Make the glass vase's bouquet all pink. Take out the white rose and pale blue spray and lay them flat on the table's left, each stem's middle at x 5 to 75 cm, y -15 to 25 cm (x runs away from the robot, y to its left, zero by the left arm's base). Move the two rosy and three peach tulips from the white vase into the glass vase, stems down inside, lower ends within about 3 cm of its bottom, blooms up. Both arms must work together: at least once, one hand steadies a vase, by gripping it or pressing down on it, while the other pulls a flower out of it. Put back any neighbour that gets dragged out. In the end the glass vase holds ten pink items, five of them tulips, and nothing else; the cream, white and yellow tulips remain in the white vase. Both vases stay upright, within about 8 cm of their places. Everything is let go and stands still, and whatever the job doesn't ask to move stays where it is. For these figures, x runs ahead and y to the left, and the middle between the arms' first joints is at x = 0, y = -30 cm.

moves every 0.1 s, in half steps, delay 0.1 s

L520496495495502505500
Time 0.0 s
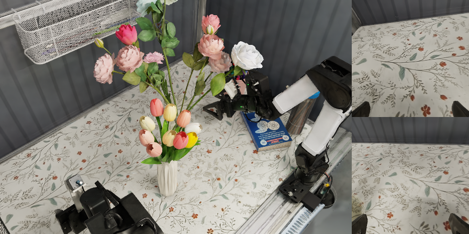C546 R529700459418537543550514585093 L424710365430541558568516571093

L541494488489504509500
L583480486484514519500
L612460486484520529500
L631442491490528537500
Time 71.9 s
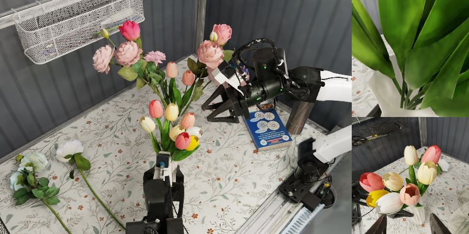C546 R517648393408531476481520596048 L493695385509523597600499490059

R450508494502506507494
R452506495502506507500
R453504497502506507500
R455500498502506509500
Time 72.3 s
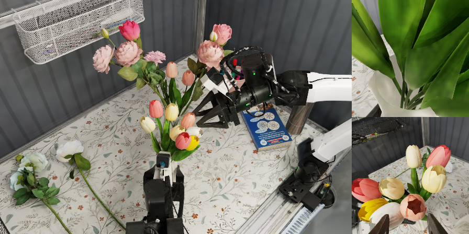C546 R511651390409531475480520596043 L493695385509523597600499491059

R457500496502506509500
R466500497500504506500
R472502494499502502500
R482500497
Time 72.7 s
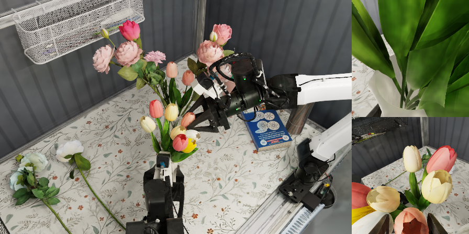C546 R505654389408531476481520596043 L493695385509523597600499491059

R488496497
R493494496501502502492
R495492496501502502492
R494490498501502502461
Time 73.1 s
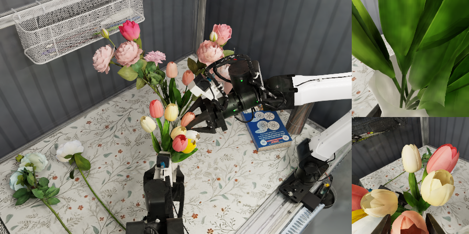C546 R504654389408532475481520596039 L493695385509523597600500490059

R496486501501502504465
R497486503501502504475
R498486501501502504475
R498486501501502504475
R498486501
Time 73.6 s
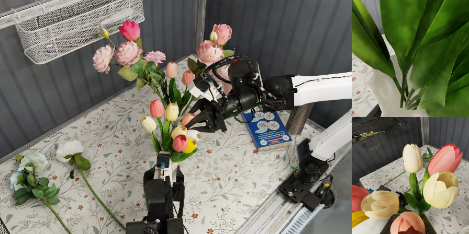C546 R503655389409532475481520596025 L493695385509523597600500490059

R498486501
R498486501
R498486501
R499488502
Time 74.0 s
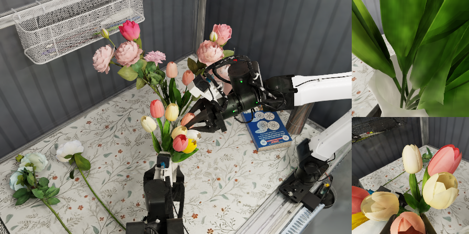C546 R503654389408532476482520596025 L493695385509523597600500490059

R499490502
R500494500
R500494500
R500494500
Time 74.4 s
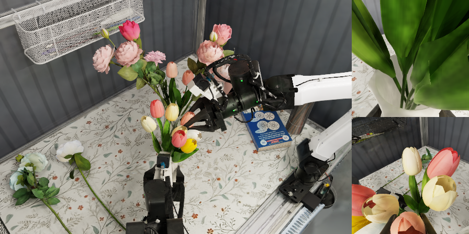C546 R503654389408531476482520596025 L493695385509523597600500490059

R500494500
R500496500
R500496500
R500496500
hold
R510488501498498499490
R518478503494498498490
R529452508493498502490
R537434508491498504490
R544422512488500505490
R548420515486504504490
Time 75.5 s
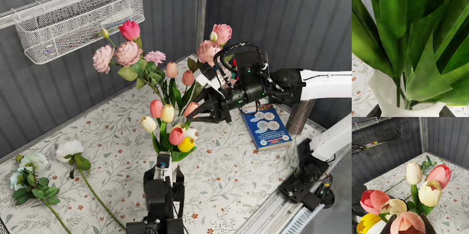C546 R506643390406526476481520596025 L493695385509523597600500491059

R551426518485506500490
R550432520484508498490
R551436525483510495490
R553442527483512495490
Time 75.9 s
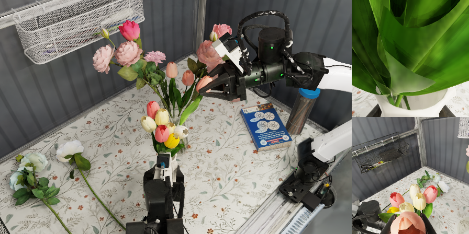C546 R512627393404516479483522596025 L493695385509523597600500491059

R552442529481514495490
R552442529479516494490
R551440533478520496490
R551446535475522493490
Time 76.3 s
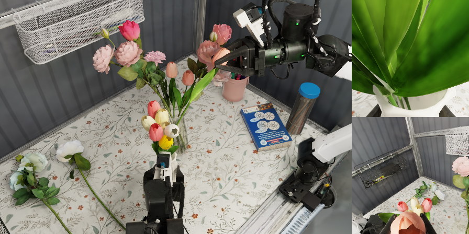C546 R521608398401507487489528595025 L493695385509523597600500491059

R551438541471528498490
R549426547465534505490
R537414554460544518490
R526404561457550527490
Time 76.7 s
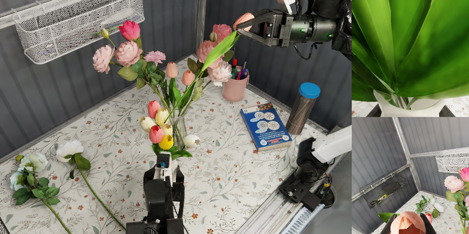C546 R532587402400493499496536593025 L493695385509523597600500491059

R493448556464552519490
R456492552473550509490
R436540544484542489490
R435564540494536478490
